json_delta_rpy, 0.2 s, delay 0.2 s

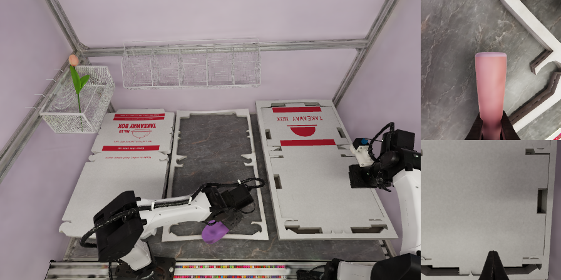R 279 -366 211, 34 3 -94, 8 -100 0, 0. L 181 24 67, 24 -20 -95, -64 -77 0, 18. Camera -93 46 876, 60 8 -79, 9 -100 -3

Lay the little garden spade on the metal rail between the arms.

{"left": {"position": {"x": -19.5, "y": -6.9, "z": -0.2}, "rotation": {"roll": 0.2, "pitch": 0.0, "yaw": -4.7}, "grip": 0.00}}
